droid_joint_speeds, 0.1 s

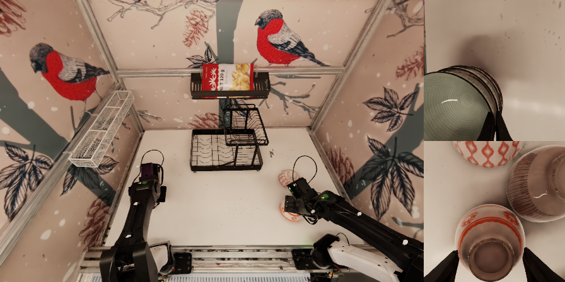R joints 26 57 32 -48 15 39, 190 -257 59, 35 -11 -93, -26 -97 2, 68. L joints 10 66 44 -46 -9 11, 245 374 99, 32 23 -92, 4 -97 -23, 3. Camera -107 112 855, 66 -1 -75, -3 -100 -2

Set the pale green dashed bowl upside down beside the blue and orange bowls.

[-0.01, -0.08, 0.25, -0.31, -0.01, 0.00, 0.26, -0.01, -0.03, 0.26, -0.27, 0.00, -0.01, 1.00]
